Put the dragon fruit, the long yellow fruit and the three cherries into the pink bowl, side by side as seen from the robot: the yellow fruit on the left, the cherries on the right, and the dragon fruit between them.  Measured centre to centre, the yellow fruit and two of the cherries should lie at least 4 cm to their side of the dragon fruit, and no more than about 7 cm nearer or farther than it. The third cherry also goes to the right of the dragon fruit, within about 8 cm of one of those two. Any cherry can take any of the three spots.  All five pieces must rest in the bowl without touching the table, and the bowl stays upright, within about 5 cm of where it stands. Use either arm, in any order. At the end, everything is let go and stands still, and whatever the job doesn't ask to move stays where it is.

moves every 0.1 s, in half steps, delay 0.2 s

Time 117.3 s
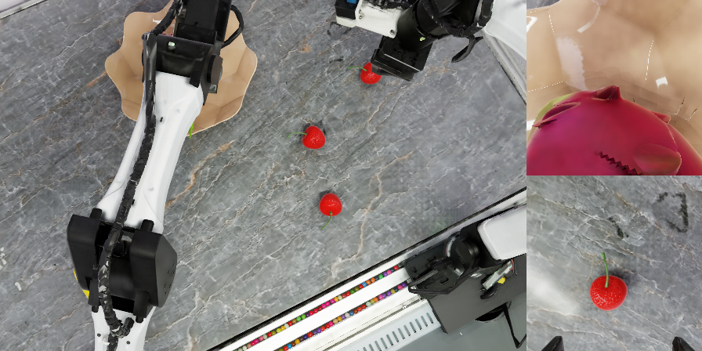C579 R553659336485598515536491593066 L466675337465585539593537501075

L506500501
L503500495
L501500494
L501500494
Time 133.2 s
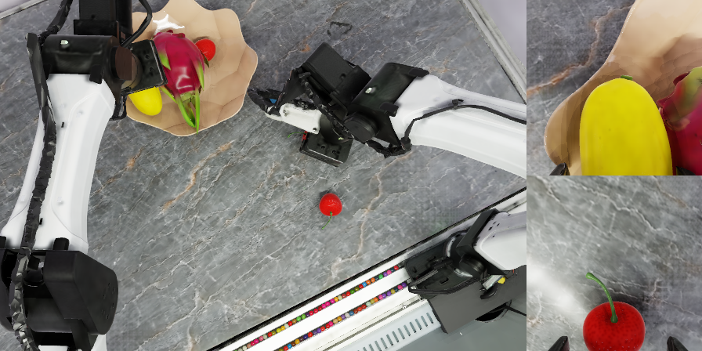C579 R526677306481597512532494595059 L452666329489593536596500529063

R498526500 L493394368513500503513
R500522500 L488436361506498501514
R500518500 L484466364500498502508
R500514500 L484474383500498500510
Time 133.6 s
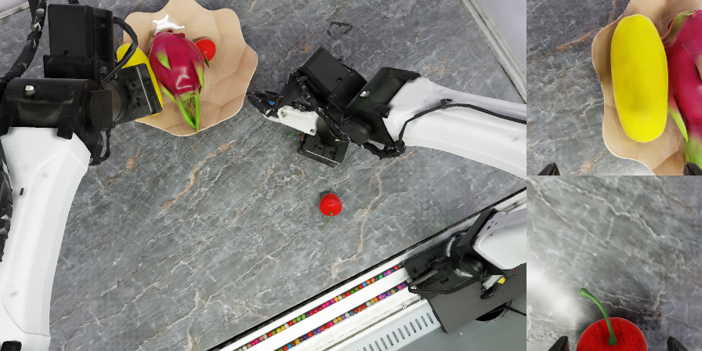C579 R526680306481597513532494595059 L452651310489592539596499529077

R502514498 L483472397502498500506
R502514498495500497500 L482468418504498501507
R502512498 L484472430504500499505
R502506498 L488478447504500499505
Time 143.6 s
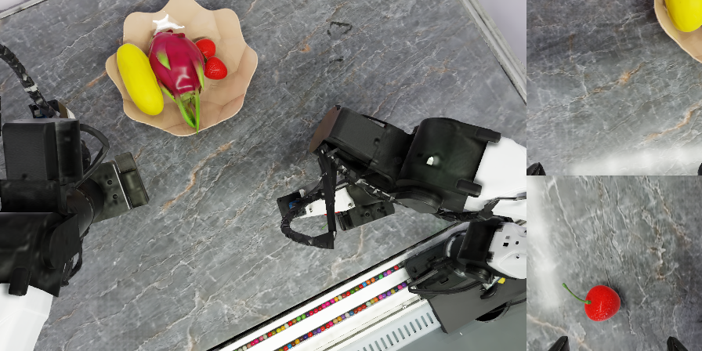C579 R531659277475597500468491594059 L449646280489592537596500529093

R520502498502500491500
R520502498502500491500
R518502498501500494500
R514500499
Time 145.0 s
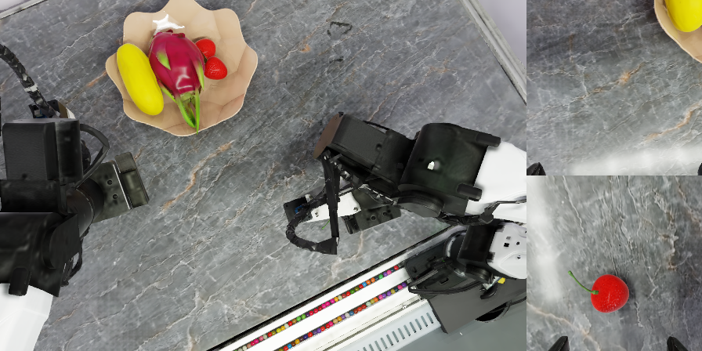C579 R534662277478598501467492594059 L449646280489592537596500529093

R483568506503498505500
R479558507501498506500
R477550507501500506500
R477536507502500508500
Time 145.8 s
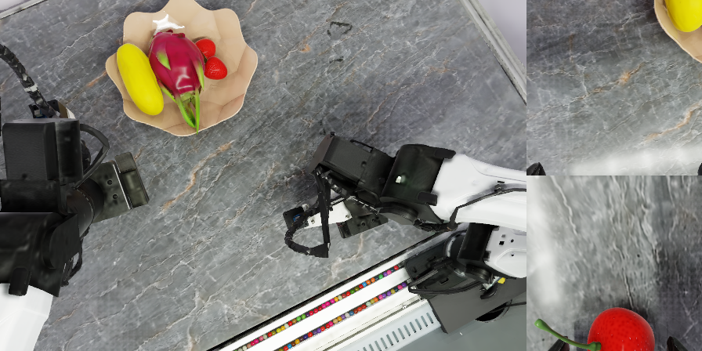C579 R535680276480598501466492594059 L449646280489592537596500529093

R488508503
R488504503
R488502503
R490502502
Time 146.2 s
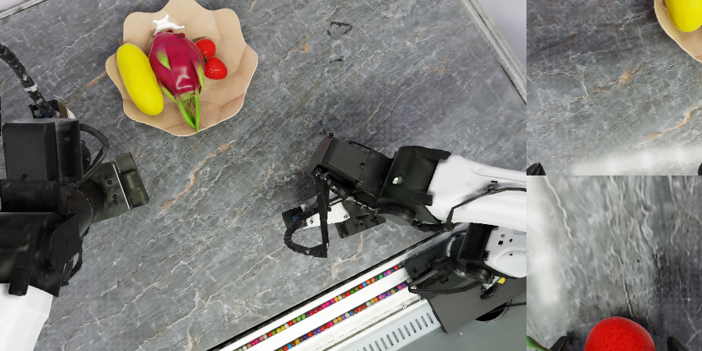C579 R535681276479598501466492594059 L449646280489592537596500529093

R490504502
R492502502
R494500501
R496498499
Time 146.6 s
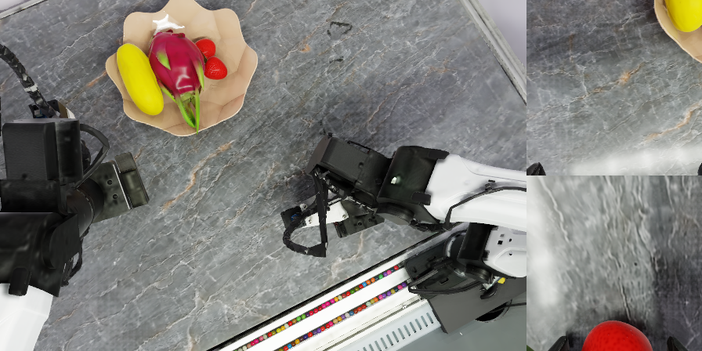C579 R534682276479598501466491594059 L449646280489592537596500529093

hold
hold
hold
R500500498498500498460
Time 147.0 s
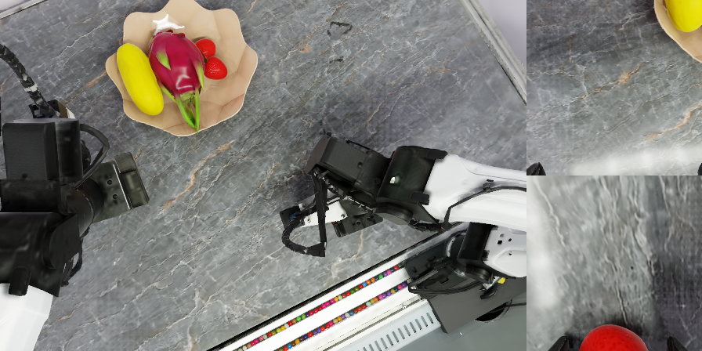C579 R534682277478598501466491594059 L449646280489592537596500529093

R500500498498500498460
R500500498498500498460
R498498498500500500464
R498496500500500500465
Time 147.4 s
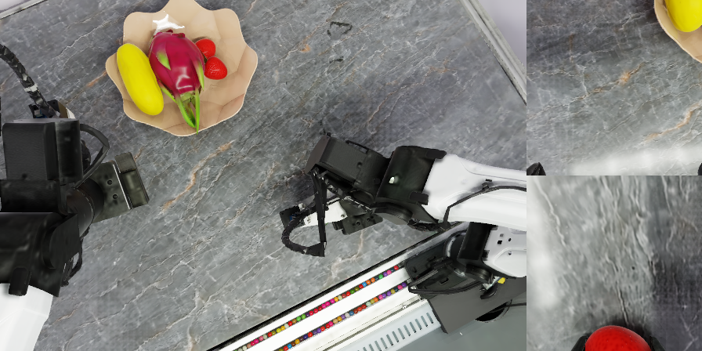C579 R534682277478598501466491594036 L449646280489592537596500529093

R498496500500500500465
R509486496497504495490
R521476493494508491490
R518446496494514491490
R515422501497520495490
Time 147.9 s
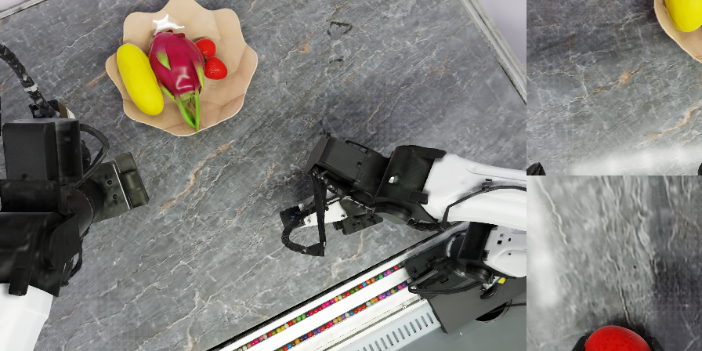C579 R534681276479598500466492594035 L449646280489592537596500529093

R489388517499530506490
R474370528501538512490
R451374556502546516490
R433386578500552516490
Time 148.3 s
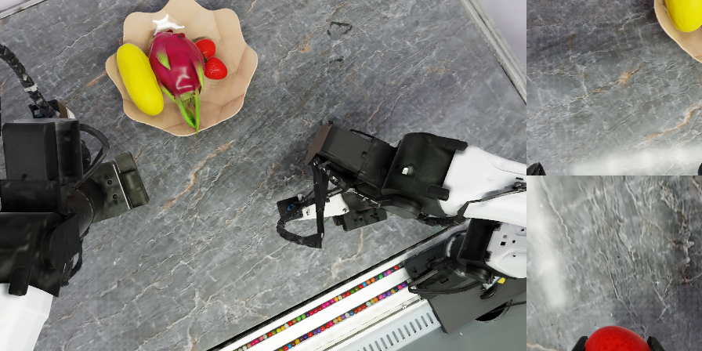C579 R532668277477597501474493596035 L449646280489592537596500529093

R424432599498554511490
R420470608495552505490
R418496612495550503490
R414498620497548507490
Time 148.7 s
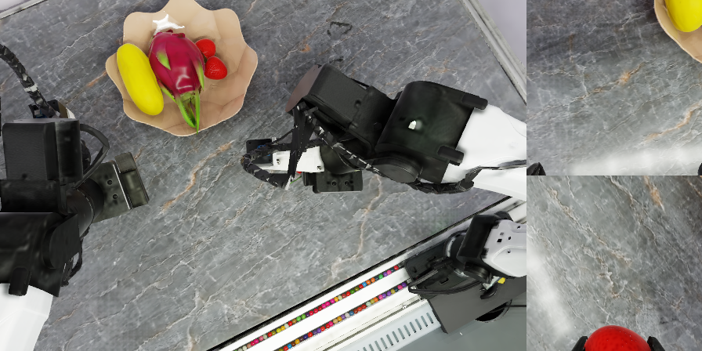C579 R518651290468595508497491600035 L449646280489592537596500529093

R403494626503546514490
R394494632506546517490
R398510623508544519490
R406526613508542519490
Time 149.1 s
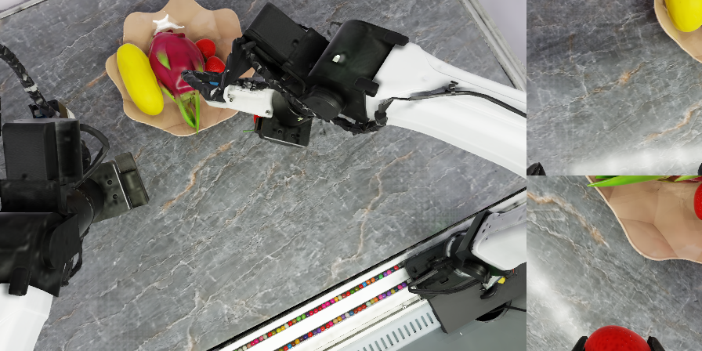C579 R506652304470595509516495599035 L449646280489592537596500529093

R435546584507532513490
R453556566506524509490
R468552548508516507490
R474546541508512507490
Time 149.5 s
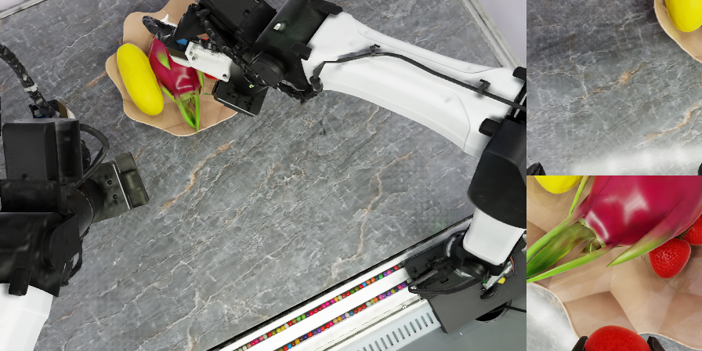C579 R491658319467593515533497594035 L449646280489592537596500529093

R479534535510510506490
R485530532507508505490
R492526526507508503490
R497524523506506501490
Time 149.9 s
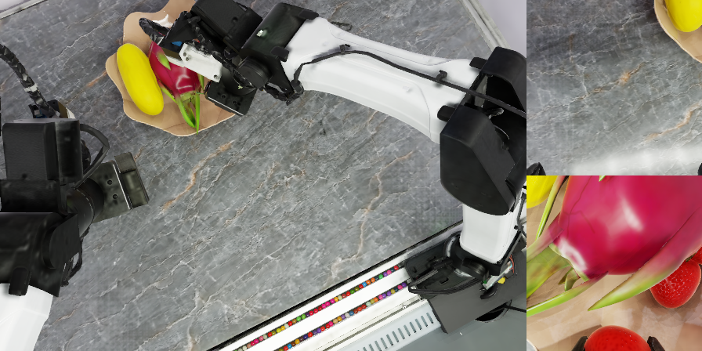C579 R487667322467593515537498593035 L449646280489592537596500529093

R500516520506506501490
R502510520506506501490
R502510518506506501490
R504510518506506499490
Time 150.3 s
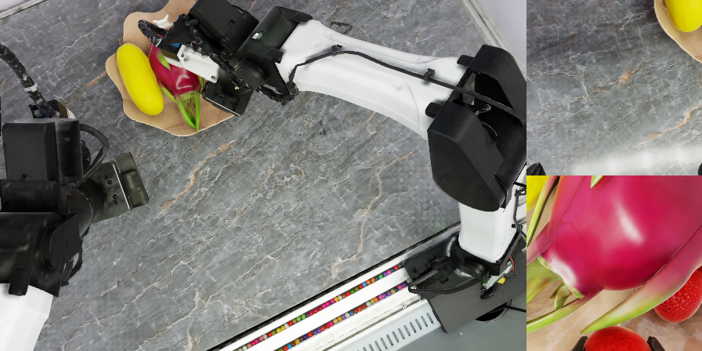C579 R486670323467593516537498593035 L449646280489592537596500529093

R504510518506506499490
R504510518504506499490
R505508515504506499490
R505506511
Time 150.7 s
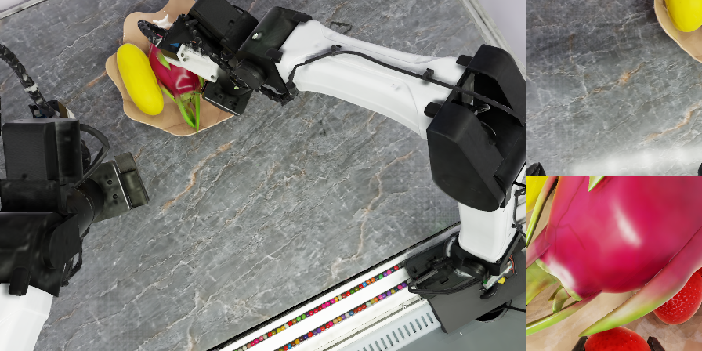C579 R485670324467593516537497593035 L449646280489592537596500529093

R503504505
hold
hold
hold
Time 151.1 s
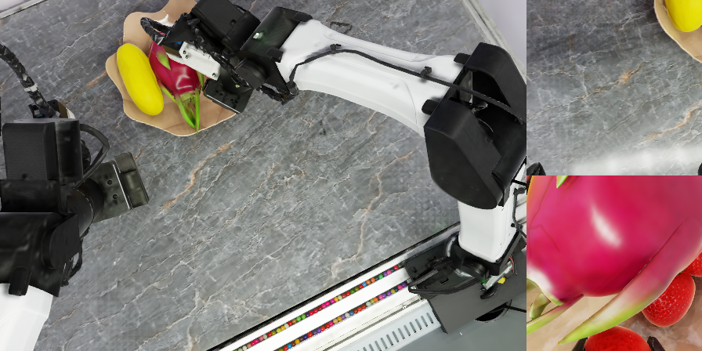C579 R486671325467593518539496592035 L449646280489592537596500529093

hold
R500500498500500500514
R500500498500500500511
R500500498500500500510
hold
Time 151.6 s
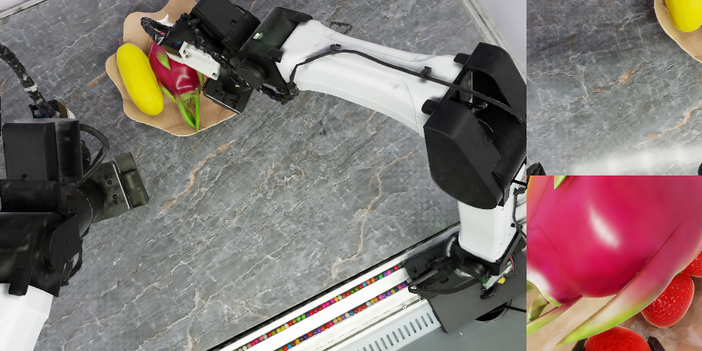C579 R486671325467593519540496592041 L449646280489592537596500529093

hold
hold
R507488494498500498500
R516476488495500495500
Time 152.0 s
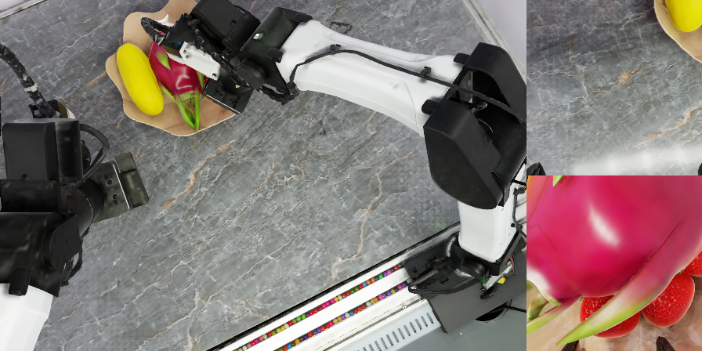C579 R486671325467593519540496592046 L449646280489592537596500529093

R516452488497498497500
R513424487498498500500
R516384488505498511500
R522350487508498519500
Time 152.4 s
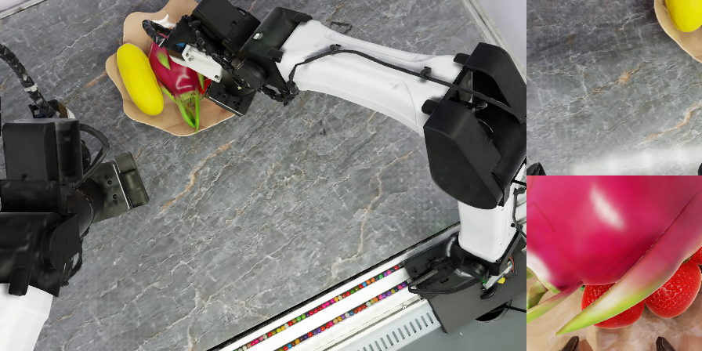C579 R488672324471594516540496592046 L449646280489592537596500529093

R558346483508498519514
R593370477505498513514
R625422470498498502522
R632462467495494495514
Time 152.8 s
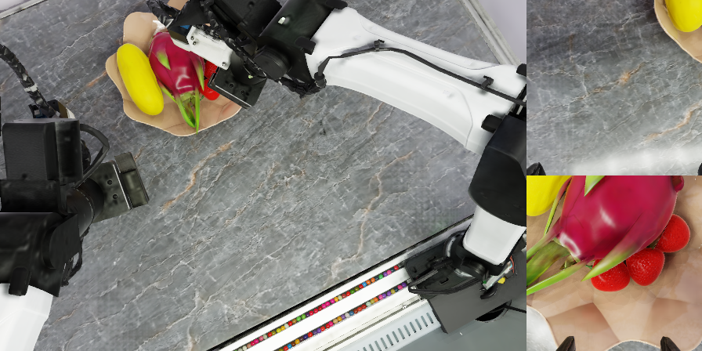C579 R492655323464591521541495591055 L449646280489592537596500529093

R615480466494492493517
R599482468495490495510
R580478472497490497513
R568478475498490498507
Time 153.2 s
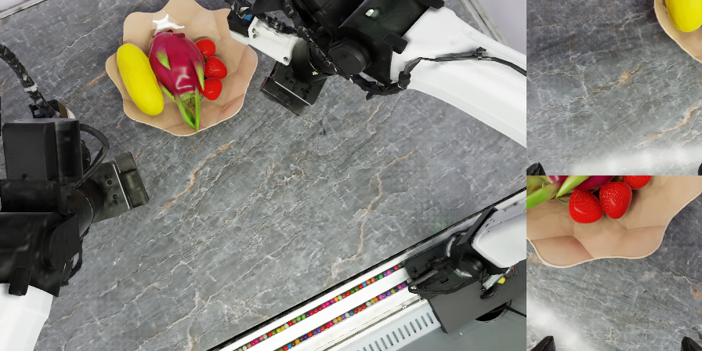C579 R512649321467592521544495590079 L449646280489592537596500529093

R551478479498490500507
R540482479498490500500
R524484480498490502500
R514484480498490502500
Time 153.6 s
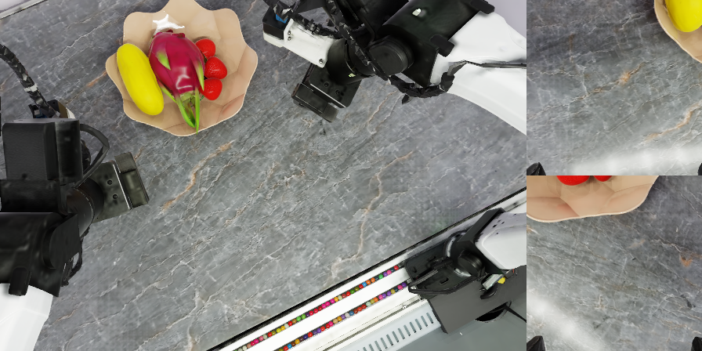C579 R522648320469593521544495590091 L449646280489592537596500529093

R506484482498492502500
R504484483498492502500
R502484483498494502500
R502484483498494502500
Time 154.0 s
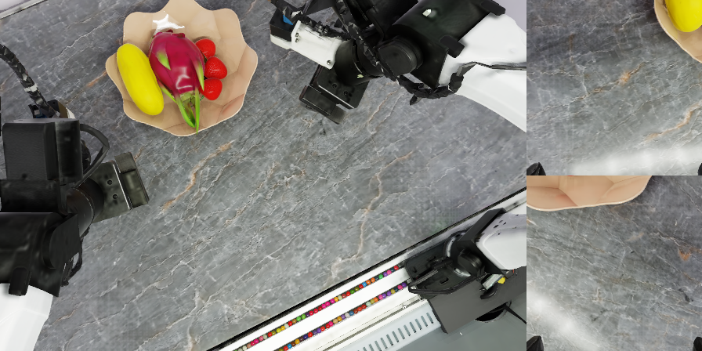C579 R524648320469593520542494590092 L449646280489592537596500529093

R503484487499494504500
R502488491
R499494494
hold
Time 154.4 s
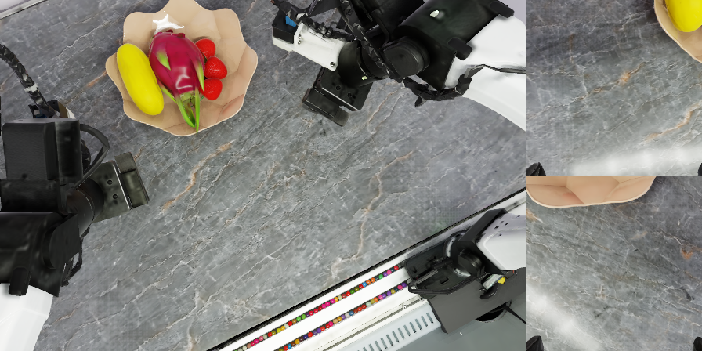C579 R525646318468593519541495591092 L449646280489592537596500529093

hold
hold
hold
hold
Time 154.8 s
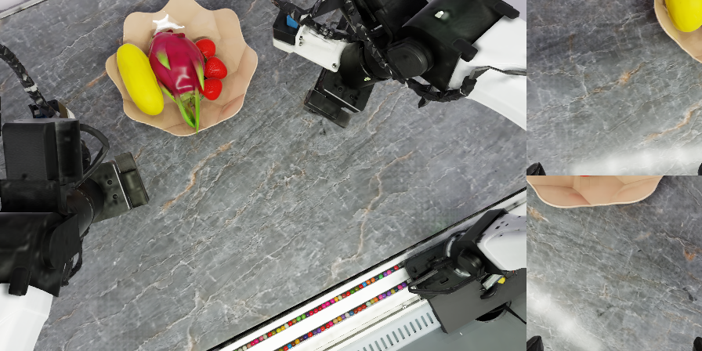C579 R525646317467592518539496592092 L449646280489592537596500529093

hold
hold
hold
hold
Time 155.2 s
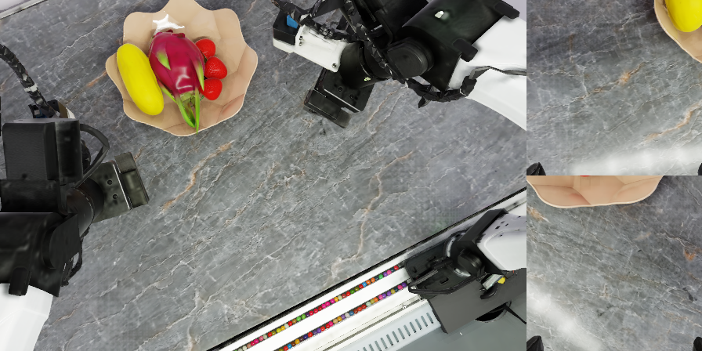C579 R525646317467592518539496592092 L449646280489592537596500529093

hold
hold
hold
hold
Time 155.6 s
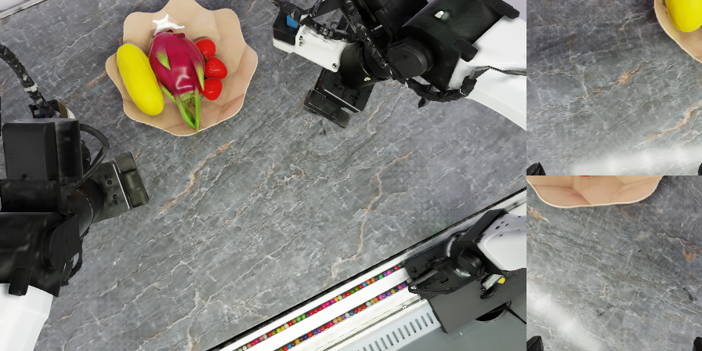C579 R525646317467592518539496592092 L449646280489592537596500529093

hold
hold
hold
hold
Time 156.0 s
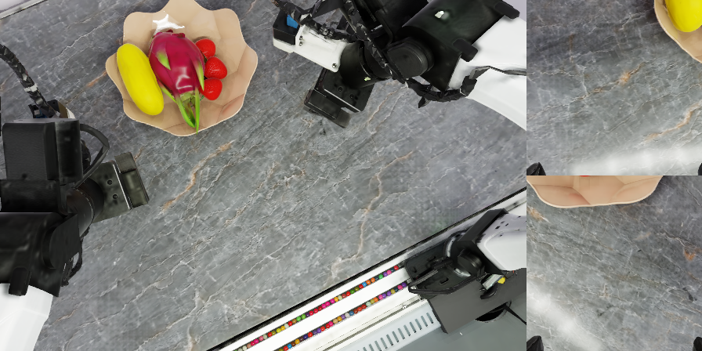C579 R525646317467592518540496592092 L449646280489592537596500529093

done
